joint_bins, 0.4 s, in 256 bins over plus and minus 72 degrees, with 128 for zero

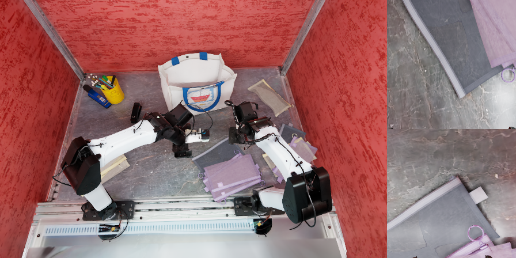R joints 16 74 51 -49 -3 18, 263 -228 114, 28 11 -95, -2 -99 -12, 49. L joints -50 100 78 -45 15 38, 230 -33 134, 3 -44 -90, -100 0 -4, 87. Camera -115 -40 934, 47 -1 -88, -3 -100 -1

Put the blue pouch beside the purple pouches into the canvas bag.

120 148 148 111 125 160 124 125 145 151 108 135 168 246
